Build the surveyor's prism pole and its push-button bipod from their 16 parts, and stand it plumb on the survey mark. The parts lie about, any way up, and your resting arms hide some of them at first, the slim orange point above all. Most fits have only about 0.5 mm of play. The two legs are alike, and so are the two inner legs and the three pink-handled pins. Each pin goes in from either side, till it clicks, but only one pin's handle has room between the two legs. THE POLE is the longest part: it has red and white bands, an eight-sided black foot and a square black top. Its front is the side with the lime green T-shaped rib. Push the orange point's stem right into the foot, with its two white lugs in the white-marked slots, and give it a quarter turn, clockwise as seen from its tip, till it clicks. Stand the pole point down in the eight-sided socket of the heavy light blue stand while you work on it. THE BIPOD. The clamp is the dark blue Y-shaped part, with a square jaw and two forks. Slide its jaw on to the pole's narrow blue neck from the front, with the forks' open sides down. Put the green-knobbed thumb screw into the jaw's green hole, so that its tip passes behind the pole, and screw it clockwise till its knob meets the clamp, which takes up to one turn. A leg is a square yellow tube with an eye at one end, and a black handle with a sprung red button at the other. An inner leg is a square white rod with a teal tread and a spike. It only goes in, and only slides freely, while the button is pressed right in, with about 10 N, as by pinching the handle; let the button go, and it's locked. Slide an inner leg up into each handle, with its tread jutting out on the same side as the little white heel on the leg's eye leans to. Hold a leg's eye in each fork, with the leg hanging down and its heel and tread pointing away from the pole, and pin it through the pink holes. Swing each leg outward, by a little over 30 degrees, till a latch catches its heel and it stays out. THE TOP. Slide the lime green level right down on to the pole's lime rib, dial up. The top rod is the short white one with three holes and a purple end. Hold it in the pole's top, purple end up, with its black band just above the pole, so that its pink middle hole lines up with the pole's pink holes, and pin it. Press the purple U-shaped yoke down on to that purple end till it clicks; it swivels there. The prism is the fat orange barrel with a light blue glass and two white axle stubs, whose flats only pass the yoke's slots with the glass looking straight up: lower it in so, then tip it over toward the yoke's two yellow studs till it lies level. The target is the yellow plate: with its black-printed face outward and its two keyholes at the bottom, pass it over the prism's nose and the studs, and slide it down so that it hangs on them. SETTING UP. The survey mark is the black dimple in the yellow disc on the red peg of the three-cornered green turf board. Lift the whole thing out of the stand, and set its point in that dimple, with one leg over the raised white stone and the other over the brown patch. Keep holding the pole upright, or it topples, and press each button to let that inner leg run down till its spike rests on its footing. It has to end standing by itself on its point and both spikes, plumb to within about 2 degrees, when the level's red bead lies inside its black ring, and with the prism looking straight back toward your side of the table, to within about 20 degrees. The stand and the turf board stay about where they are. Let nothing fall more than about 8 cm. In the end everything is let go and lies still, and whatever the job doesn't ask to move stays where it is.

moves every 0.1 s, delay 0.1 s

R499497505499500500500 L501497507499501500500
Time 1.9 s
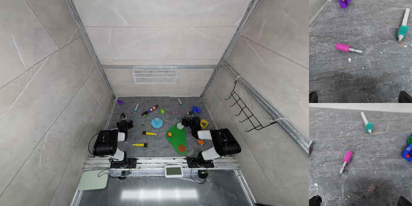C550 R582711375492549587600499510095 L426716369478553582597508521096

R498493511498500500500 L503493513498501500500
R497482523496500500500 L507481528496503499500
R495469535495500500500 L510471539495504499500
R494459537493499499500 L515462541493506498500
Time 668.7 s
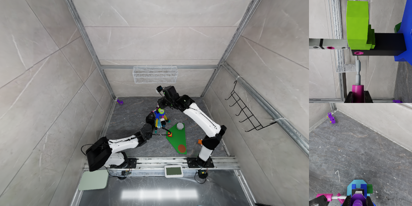C550 R508640370455566560580500560019 L495661359513500599498600500013

hold
R500500500
hold
R500498500
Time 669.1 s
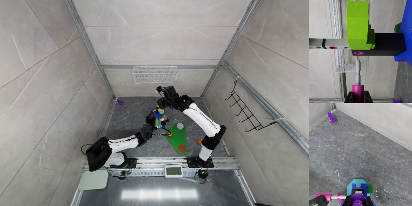C550 R508641370455566560580500560019 L495661359513500599498600500013

R500497500
R500497500
R500497499
R501497499
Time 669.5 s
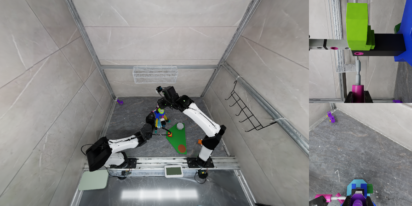C550 R508641370455566560580500560019 L495661359513500599498600500013

R501497499
R501497499
R501497498
R501497498
R501497499
R501497499
R501497499
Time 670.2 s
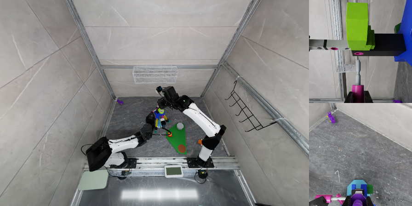C550 R508641370455566560580500560019 L495661359513500599498600500013

R501498499
R501498499
R501498499
R501498499
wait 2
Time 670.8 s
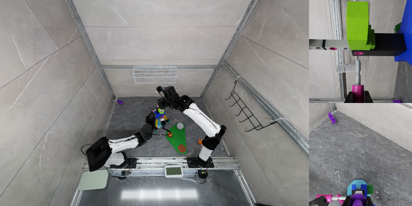C550 R508641370454565560580500560019 L495661359513500599498600500013

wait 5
R500501499
hold
hold
R500501500
R500502500
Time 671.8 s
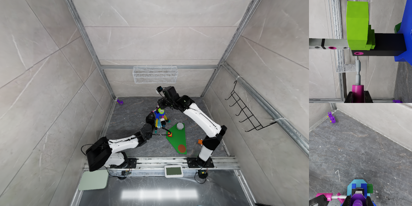C550 R508641370455566560580500560019 L495661359513500599498600500013

R500502500
R499501501
R499500502
R498500503
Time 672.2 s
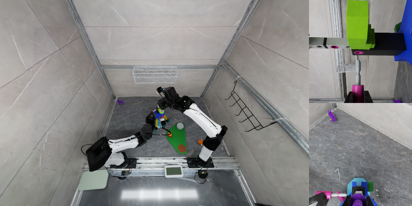C550 R509642369455566560580500560019 L495661359513500599498600500013

R499501503
R498501503
R499501503
R499500502
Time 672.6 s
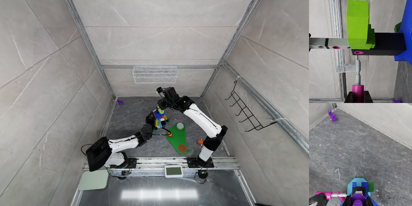C550 R509643369455566559580500561019 L495661359513500599498600500013

R499500502
R499500502
R499500502
R499500502
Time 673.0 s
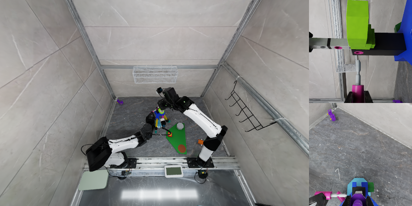C550 R508643369455566559580500561019 L495661359513500599498600500013

R499499502
R499499503
R499498503
R499498502
R499498502
R499498502
R499498502
R499498502
R499498502
R498499501
R498499501
